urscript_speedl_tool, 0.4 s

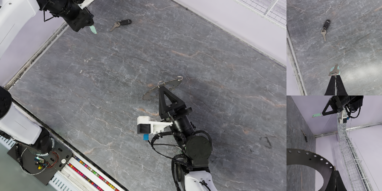R 57 583 178, -43 -10 90, 21 -98 -1, 2. L -171 584 408, 32 92 24, 63 -1 -78, 1. Camera 769, 0 96 27, 100 0 0

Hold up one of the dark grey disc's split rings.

speedl(in_tool([0.001, 0.002, 0.000, -0.01, 0.00, 0.02]), a=5) # right
rq_move(255) # right
speedl(in_tool([0.000, 0.000, 0.000, 0.00, 0.00, 0.00]), a=5) # left
rq_move(255) # left
